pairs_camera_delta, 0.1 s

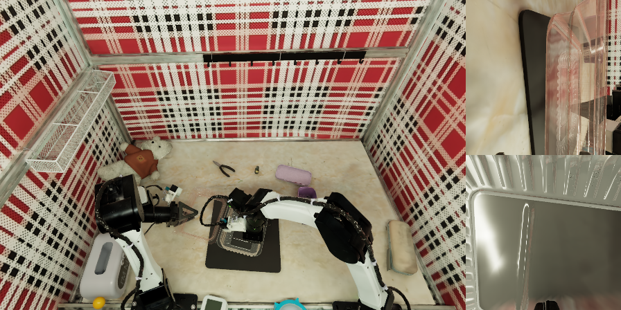R 68 296 907, -3 66 75, 15 -74 65, 2. L -152 226 940, 92 11 39, 38 -53 -76, 47. Camera 899, -3 -66 -75

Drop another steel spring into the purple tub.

R: position x=+1 y=-8 z=-9 rotation rx=+0.1 ry=+0.1 rz=-0.2 grip=-2 | L: position x=+0 y=+0 z=+0 rotation rx=-0.1 ry=+0.1 rz=-0.1 grip=+1
